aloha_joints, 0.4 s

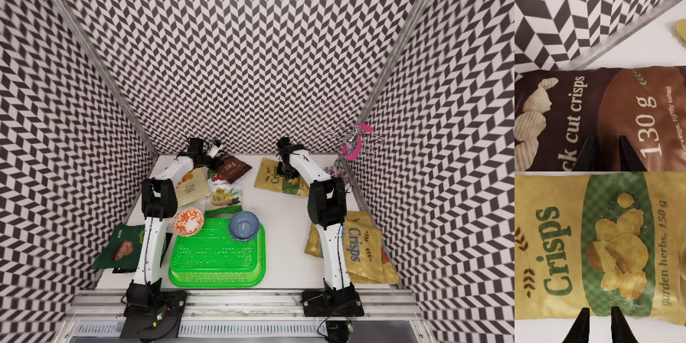R joints 15 135 121 -61 9 29, 512 -201 79, 28 -9 -95, -27 -96 2, 18. L joints -7 151 132 -29 26 22, 636 158 55, 53 -50 -68, -65 -76 6, 22. Camera -45 -55 793, 64 1 -77, 0 -100 -1
[-0.121, 2.634, 2.295, -0.512, 0.454, 0.389, 0.24, 0.255, 2.358, 2.115, -1.059, 0.158, 0.498, 0.20]

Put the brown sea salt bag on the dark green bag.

[-0.134, 2.681, 2.350, -0.534, 0.437, 0.361, 0.27, 0.255, 2.358, 2.115, -1.059, 0.158, 0.498, 0.21]
